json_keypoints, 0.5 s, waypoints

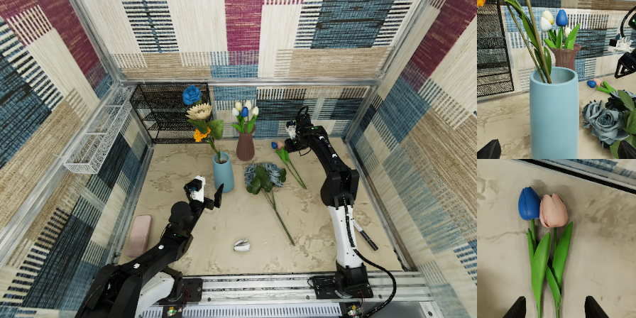R 597 -206 94, 47 14 -87, 28 -96 0, 47. L 329 172 202, 92 -39 -1, -39 -92 0, 90. Camera -85 59 870, 62 0 -78, -2 -100 -2
{"right": {"points": [540.3, -222.6, 198.6, 587.7, -174.1, 94.1, 606.3, -238.6, 94.2]}, "left": {"points": [219.2, 219.6, 203.1, 307.8, 121.7, 201.9, 351.2, 223.0, 201.6]}}

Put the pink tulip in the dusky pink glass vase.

{"right": {"points": [536.6, -225.3, 203.8, 581.6, -176.1, 98.3, 601.2, -241.4, 98.3]}, "left": {"points": [219.2, 219.7, 203.2, 307.7, 121.5, 202.0, 351.3, 223.3, 201.6]}}
